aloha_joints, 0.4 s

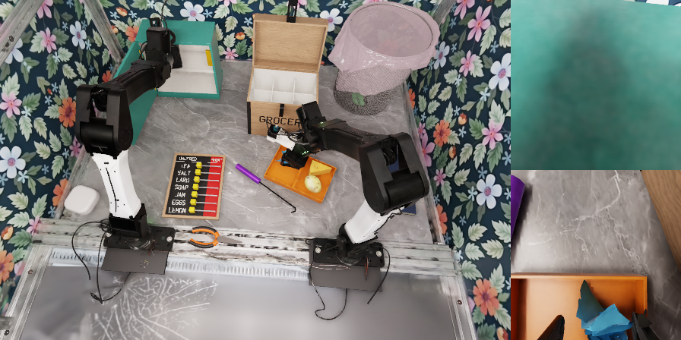R joints 24 93 51 -27 -19 -41, 289 -119 42, 17 42 -89, 93 -37 0, 55. L joints -5 115 87 -2 -17 -11, 583 304 177, 85 22 -49, 25 -97 0, 55. Camera -197 -49 878, 46 3 -89, 7 -100 0
[-0.090, 1.999, 1.518, -0.036, -0.291, -0.188, 0.59, 0.411, 1.624, 0.891, -0.466, -0.332, -0.707, 0.58]

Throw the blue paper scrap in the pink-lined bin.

[-0.090, 2.000, 1.516, -0.041, -0.292, -0.190, 0.54, 0.411, 1.624, 0.890, -0.466, -0.332, -0.707, 0.56]
